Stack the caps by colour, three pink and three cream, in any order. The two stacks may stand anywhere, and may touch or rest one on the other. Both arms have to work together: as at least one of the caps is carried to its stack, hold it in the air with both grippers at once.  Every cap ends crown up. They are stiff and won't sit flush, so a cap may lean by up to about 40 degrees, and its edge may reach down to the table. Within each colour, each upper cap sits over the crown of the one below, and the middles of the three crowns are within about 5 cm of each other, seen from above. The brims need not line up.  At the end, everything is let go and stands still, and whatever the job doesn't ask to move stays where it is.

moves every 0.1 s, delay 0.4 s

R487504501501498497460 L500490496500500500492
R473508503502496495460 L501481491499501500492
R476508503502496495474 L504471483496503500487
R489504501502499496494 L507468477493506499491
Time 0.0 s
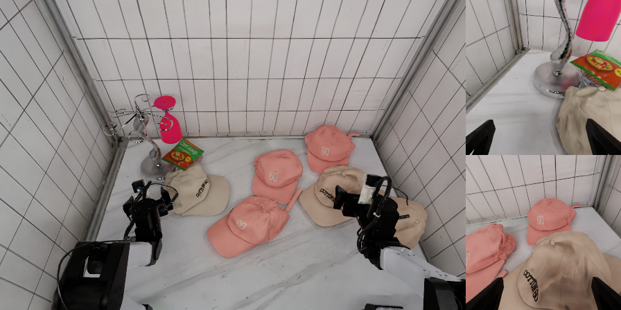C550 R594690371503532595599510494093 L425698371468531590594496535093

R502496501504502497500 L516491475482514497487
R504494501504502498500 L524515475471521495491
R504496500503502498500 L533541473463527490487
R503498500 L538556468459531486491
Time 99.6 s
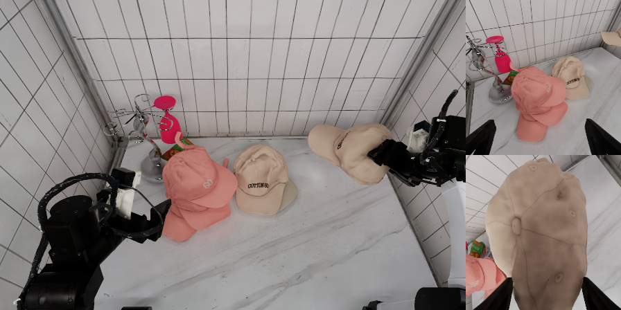C550 R591647369481577561585544472072 L452631328533538586593500464091

R440526530493498491490
R442532529494498491490
R443537529495498491490
R453541524496499491490
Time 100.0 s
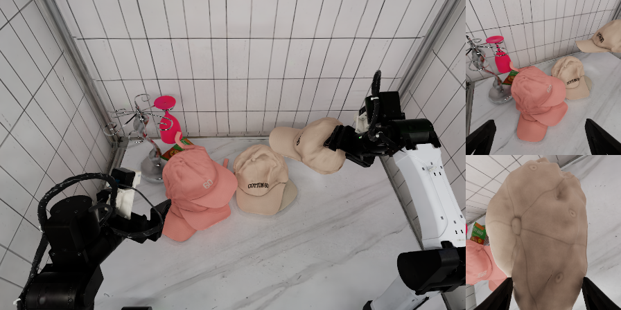C550 R565651380476583550590539479072 L452631328533538586593500464091

R461542521497499491490
R477538514498501492490
R487531513500502494490
R498518508501503495490
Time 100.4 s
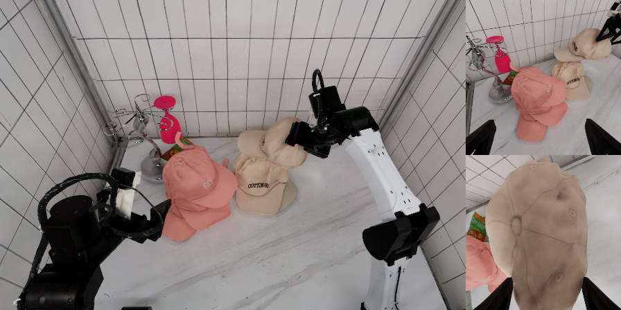C550 R541661390476586545593534486072 L452631328533538586593500464091

R503512505501504495490
R505510503500503495490
R505511501499503495490
R505512500499503495490
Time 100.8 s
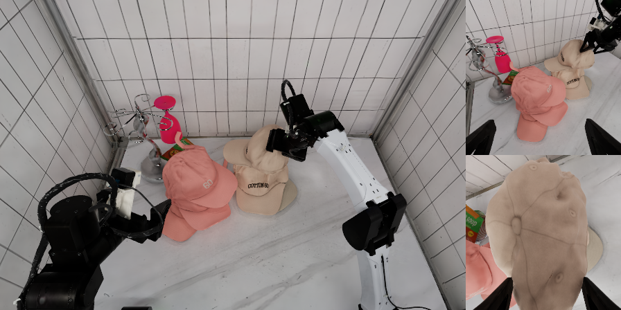C550 R533670394477588542594531488072 L452631328533538586593500464091

R505512500499503495490
R504510499499502496490
R502504499
R501500500
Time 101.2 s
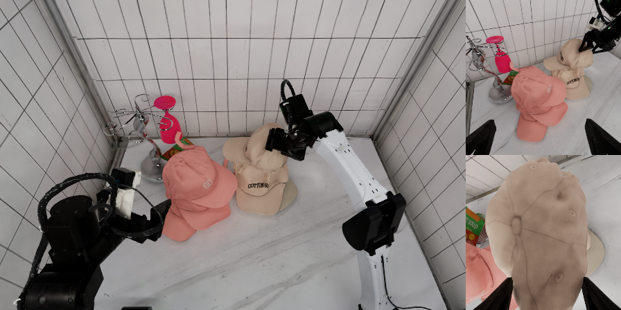C550 R534671395478587544594530487072 L452631328533538586593500464091

hold
hold
hold
hold
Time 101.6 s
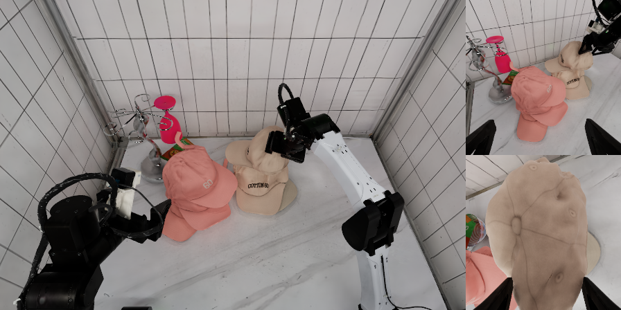C550 R535673394482588543595527485072 L452631328533538586593500464091

R498502500
R497505500500500501490
R497505500
R497505499501499502490
R496502500502499503490
R497501499502499503490
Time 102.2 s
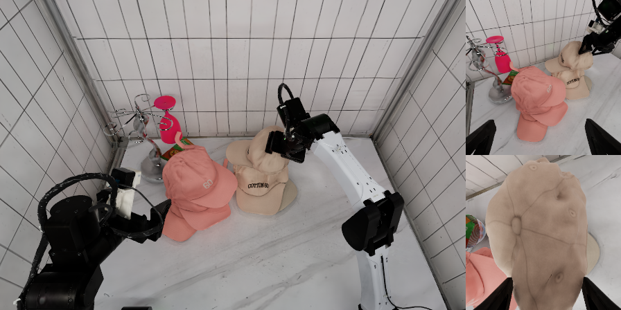C550 R534674395482588543595526485072 L452631328533538586593500464091

R499496496
R501494495
R501494495
R501494495
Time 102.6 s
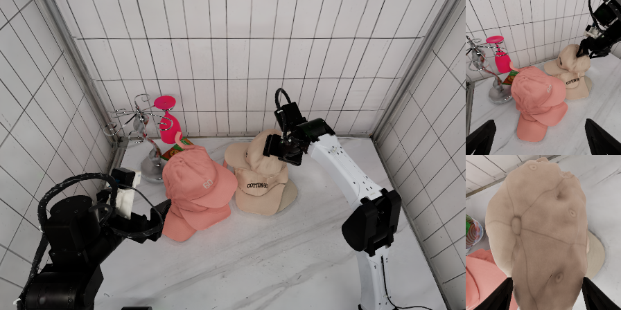C550 R533679396481588544595527485072 L452631328533538586593500464091

R501494494
R501494494
R501494494
R501494494
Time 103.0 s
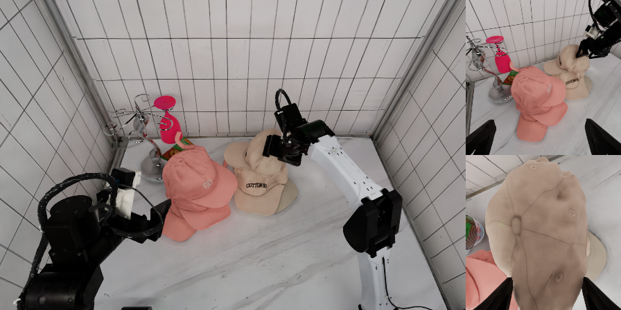C550 R533679396481588544595528485072 L452631328533538586593500464091

R501494495
R501494497
R501494499
R500496500
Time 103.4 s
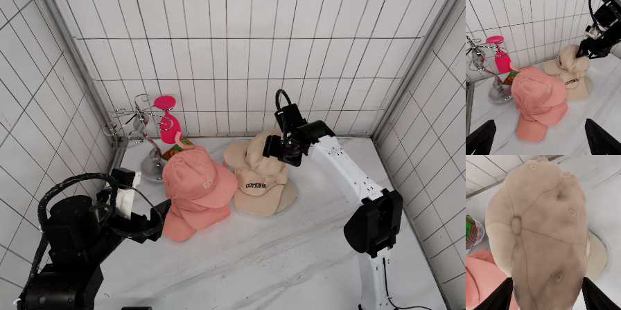C550 R533679395481588544595528486072 L452631328533538586593500464091

R500497501
R500497502
R500497502
R500497502
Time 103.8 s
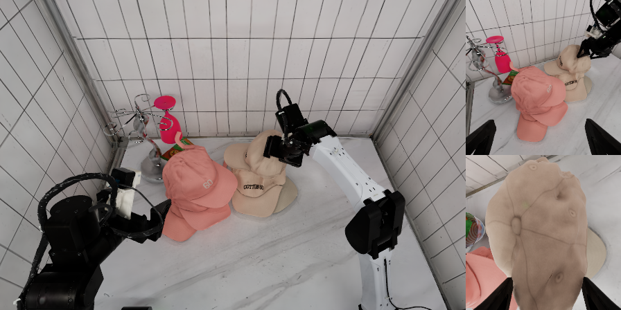C550 R533678394480588543595528486072 L452631328533538586593500464091

R500497502
R500497502
R500498502
hold
hold
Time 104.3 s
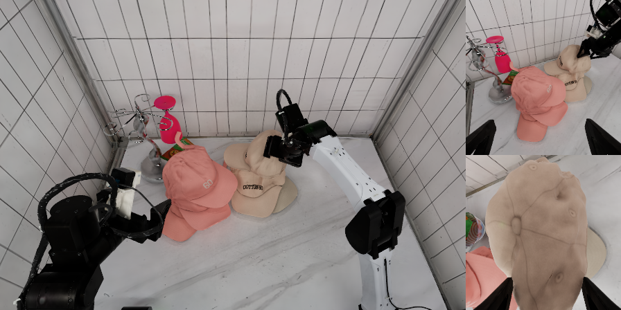C550 R533678394480588543595528486072 L452631328533538586593500464091

hold
hold
R500502501
R500505501
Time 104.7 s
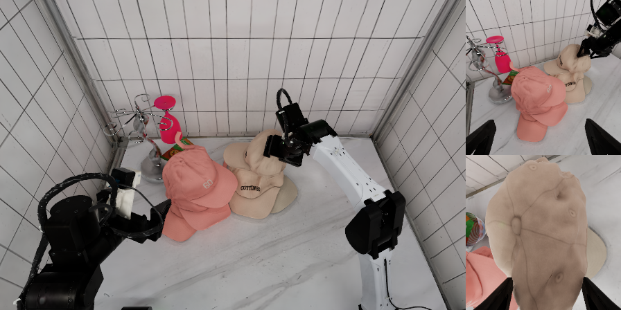C550 R533677394480588543595529486072 L452631328533538586593500464091

R500506501
R500507500
R501506500500500499507
R501506499
R501506499
R501506499
R502505499
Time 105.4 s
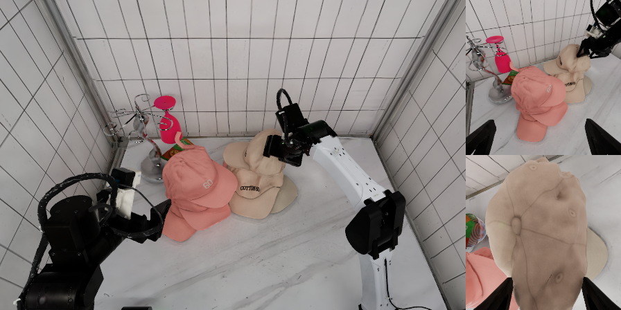C550 R533678394479587544595529486072 L452631328533538586593500464091

R502505499499500499514
R502504499499500499505
R501503499
R501502499499500500495
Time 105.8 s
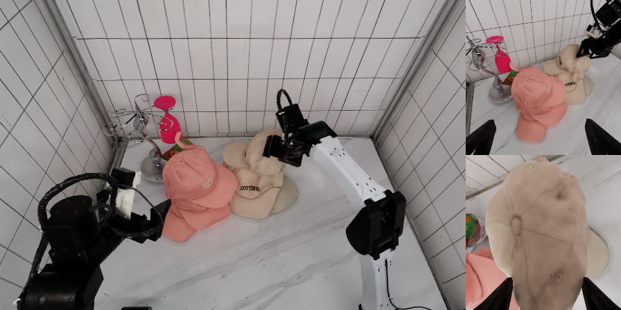C550 R533678395479587545594530486072 L452631328533538586593500464091

hold
hold
hold
R500501499499500500506
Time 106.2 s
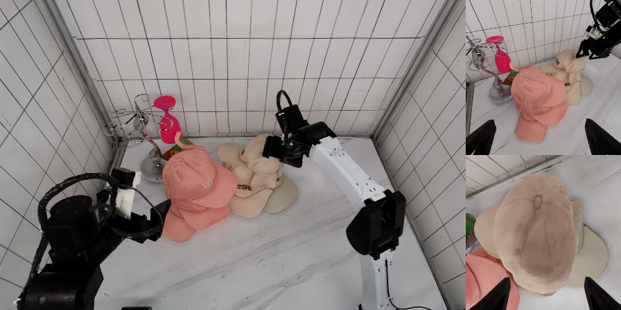C550 R533679395480587544595529486077 L452631328533538586593500464091

R500501499499500500506
hold
hold
hold
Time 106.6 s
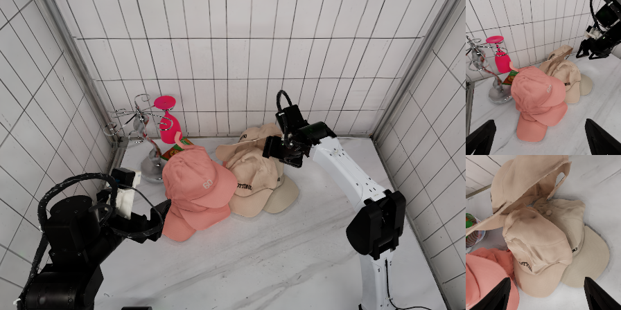C550 R533679394480587544595529486079 L452631328533538586593500464091

hold
R499500500500500500509
R499500500500500500509
R499500501500500500505
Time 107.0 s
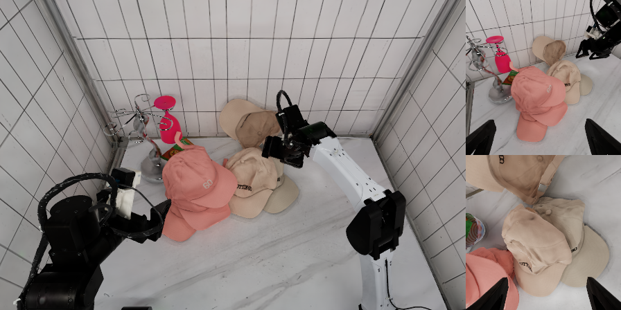C550 R533679394480588544595529486082 L452631328533538586593500464091

hold
hold
hold
hold
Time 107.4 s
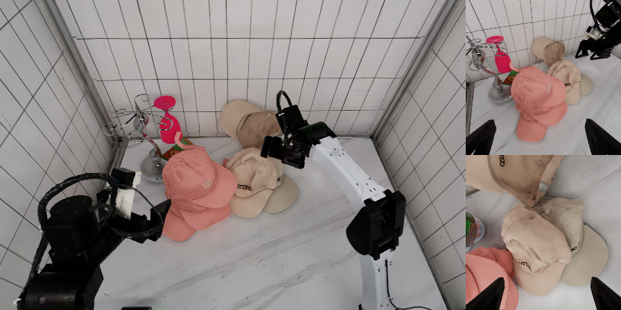C550 R533679394480588543595528486091 L452631328533538586593500464091

hold
R500502501
R500502500
R500503500
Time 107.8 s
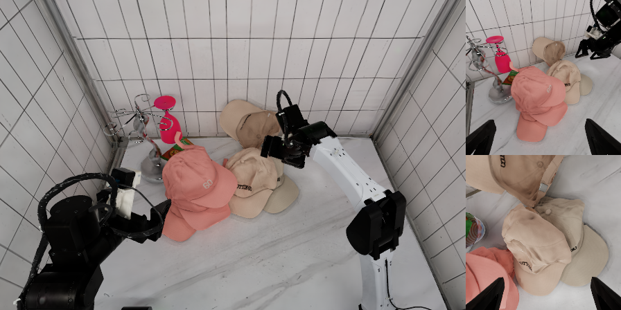C550 R533678394480588544595529486091 L452631328533538586593500464091

R500503500
R500503500
R500503500
R500503500
R500503500
R500503500
R500503500
R500503500
R502496496
R503489493
R505479488
R507469484
R507464483
R508462482
R503454479504503502488
R498447477507506503488
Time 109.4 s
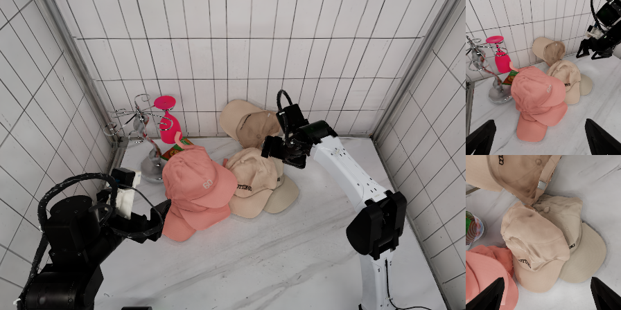C550 R534677392481589542595528486091 L452631328533538586593500464091

R483470473511513505481
R469496470514519508488
R460525468516524512482
R455536478521528517488
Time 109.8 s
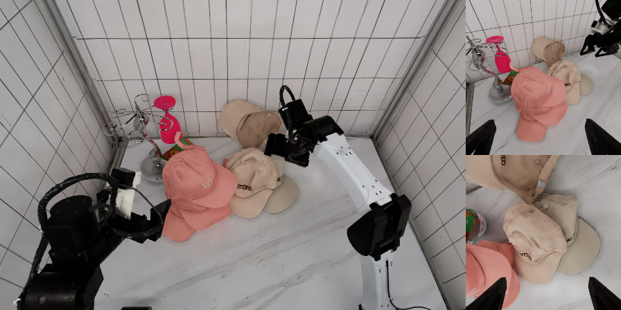C550 R535670389481589542595528484080 L452631328533538586593500464091

R457536483526531524481
R458530483529532529487
R462520478531533537493
R464513474532533544500
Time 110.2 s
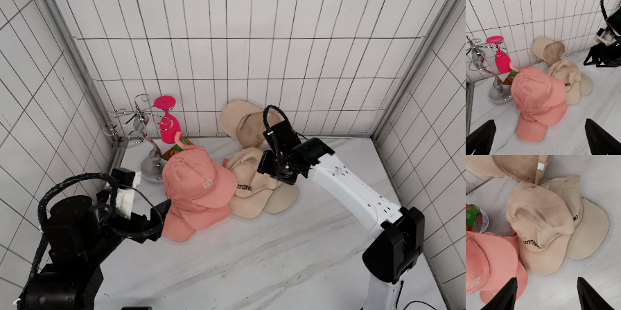C550 R524681373486586549591530472056 L452631328533538586593500464091

R472511472531534552500
R477510474530534558500
R481510496524530555500
R484516516518525548500
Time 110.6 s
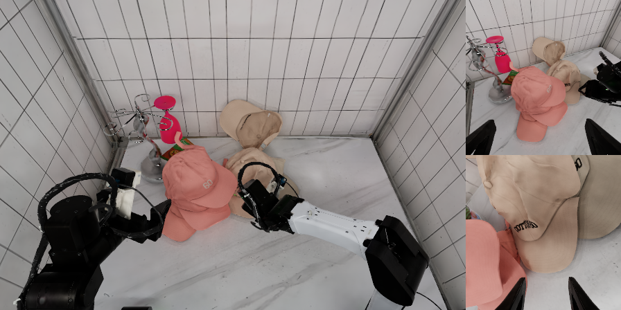C550 R514704358486573567575552459044 L452631328533538586593500464091

R489512528513518536500
R494507529510513527500
R497495520508508518500
R499494512505505511500
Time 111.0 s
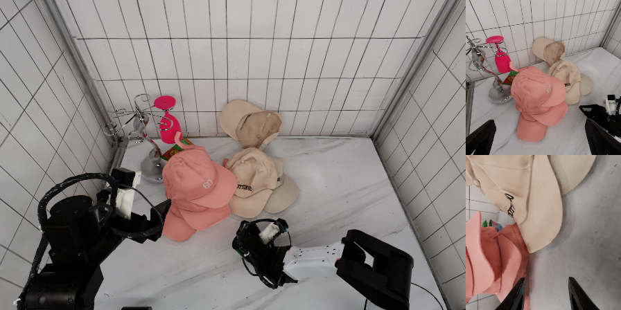C550 R507718349479552583536583458044 L452631328533538586593500464091

R500494505503502505500
R500495503502502503500
R501496503502502502500
R501497502
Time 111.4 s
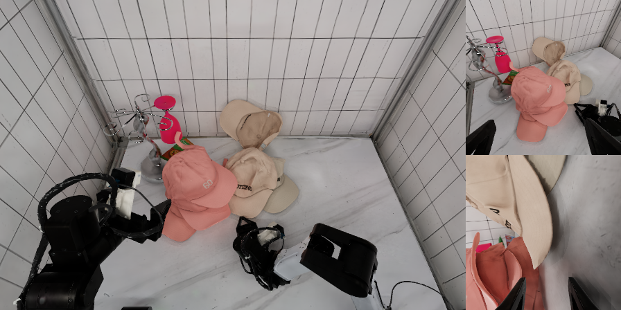C550 R506721355477542588514591461044 L452631328533538586593500464091

R502497502
R502498502
R502499501
hold
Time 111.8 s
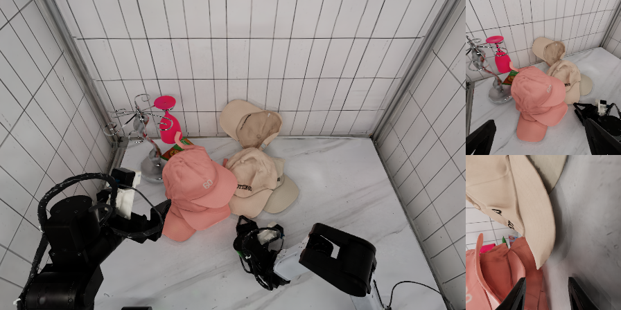C550 R505720356477540589512592462044 L452631328533538586593500464091

hold
hold
hold
R497502510500500501500
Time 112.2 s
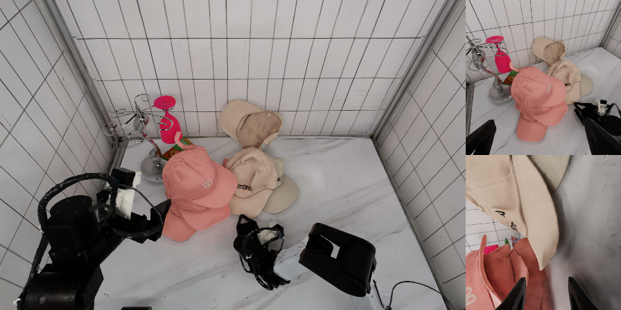C550 R506719356478539589511592463044 L452631328533538586593500464091

R495503521500501502500
R493503529
R490502529
R489500522499496501500
R488501516499495500500
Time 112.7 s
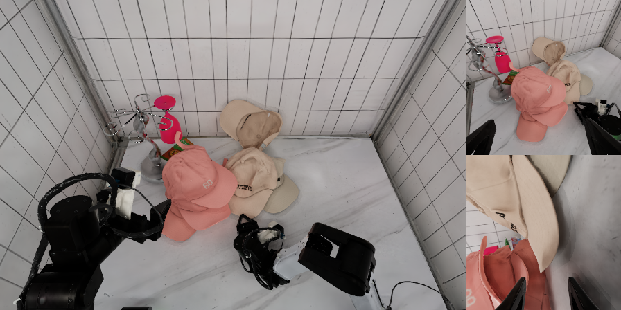C550 R506720359480539590510592463044 L452631328533538586593500464091

R490501508499495499500
R491502504499496498500
R493502500499496498495
R494501500499496498495
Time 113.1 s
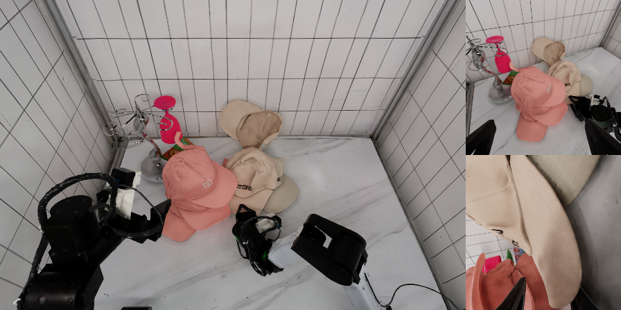C550 R505720368481538591506593463044 L452631328533538586593500464091

R495500499499496498494
R495500499499497499494
R495500499499497499494
R495500499499497499494
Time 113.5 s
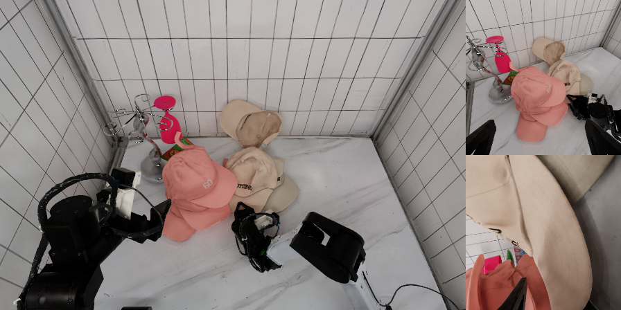C550 R504720369480537591506593463039 L452631328533538586593500464091

R496500499499497499494
R497499499499498499494
R498499500500499499494
R499498500500499500494
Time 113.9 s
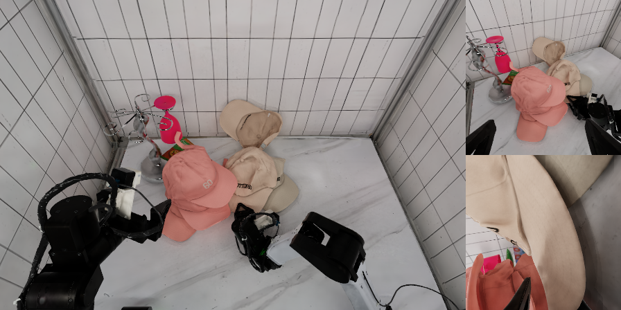C550 R504721369480538590507592463031 L452631328533538586593500464091

R499497500500500500494
R500497500500500501494
R500498500500500500494
R501500499500500500494
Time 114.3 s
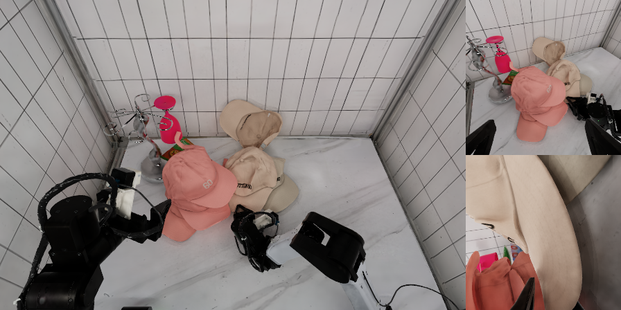C550 R503721369478539589509592462022 L452631328533538586593500464091

R502502498499500499494
R502504498498500498494
R502506497498499498494
R503508497498499497494
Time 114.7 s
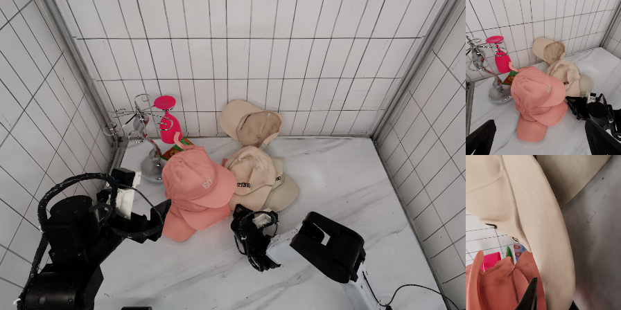C550 R502720370478537590507593464017 L452631328533538586593500464091

R503509496497499497495
R503509496497499497495
R503511496497500497495
R504511496497500497495
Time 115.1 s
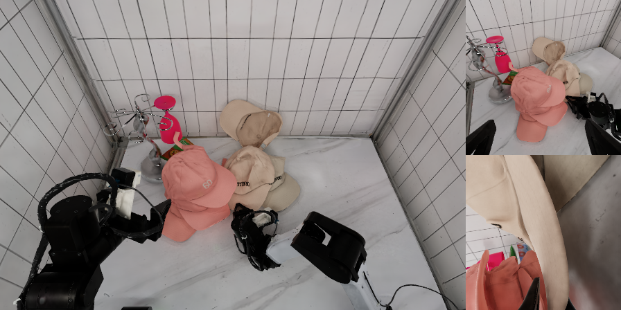C550 R502718370478535591506593465013 L452631328533538586593500464091

R504511497497500497495
R508510497497500497507
R511510496497500497500
R517510494497500497500
